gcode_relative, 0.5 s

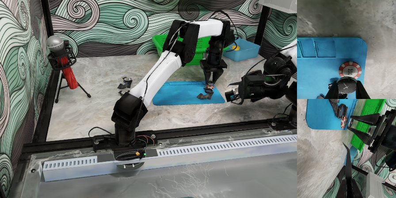R 163 -170 95, 94 -1 -35, 34 30 89, 8. L 311 -102 37, 6 -1 -100, -9 -100 1, 27. Camera -662 364 557, 84 -17 -51, -18 -98 2

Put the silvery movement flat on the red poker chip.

T1 G91 G1 X0.0 Y0.0 Z0.0 A0.0 B0.0 C0.0 S0.0
T2 G91 G1 X-1.1 Y0.3 Z-1.1 A0.1 B0.0 C-0.2 S22.4
